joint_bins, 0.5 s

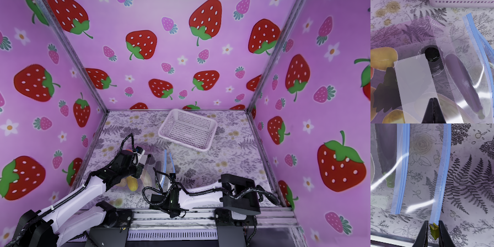R joints 85 98 55 -36 24 79, 100 11 50, 43 15 -89, 8 -99 -13, 14. L joints -27 57 29 -24 1 -3, 240 179 101, 53 -30 -79, -43 -90 5, 0. Camera -110 -59 900, 63 -1 -78, -1 -100 0

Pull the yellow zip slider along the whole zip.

129 119 135 114 126 127 92 127 123 143 111 128 128 0
